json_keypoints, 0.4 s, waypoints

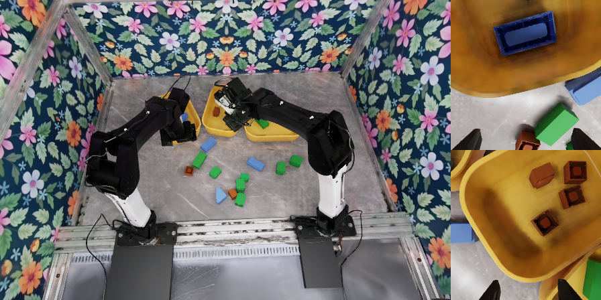R 390 -8 121, 39 23 -89, 68 -73 11, 48. L 325 191 94, 13 -4 -99, 13 -99 6, 77. Camera -156 36 896, 48 -1 -88, -4 -100 -1
{"right": {"points": [343.4, -35.4, 228.2, 366.9, 16.4, 117.2, 413.0, -33.2, 124.7]}, "left": {"points": [309.6, 196.2, 213.1, 331.3, 143.3, 97.0, 318.4, 239.0, 91.3]}}

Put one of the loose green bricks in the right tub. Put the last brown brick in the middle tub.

{"right": {"points": [182.2, -41.1, 227.9, 214.4, 10.2, 118.9, 236.9, -53.6, 116.5]}, "left": {"points": [238.6, 189.5, 185.2, 265.8, 130.7, 73.1, 276.1, 227.2, 67.1]}}
